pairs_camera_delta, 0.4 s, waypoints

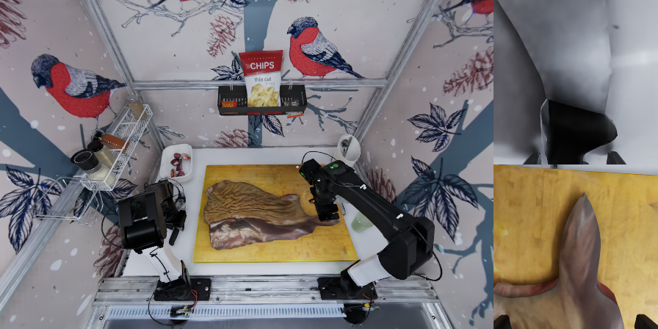R 294 169 770, 26 56 79, 9 80 -60, 84. L -311 283 891, 4 79 62, 99 5 -13, 43. Camera 876, -1 -65 -76

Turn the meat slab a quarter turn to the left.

R: position x=+0 y=+0 z=+0 rotation rx=+0.1 ry=-0.2 rz=+0.1 grip=+1 | L: position x=+5 y=-19 z=-41 rotation rx=-0.1 ry=-0.2 rz=+0.4 grip=+1
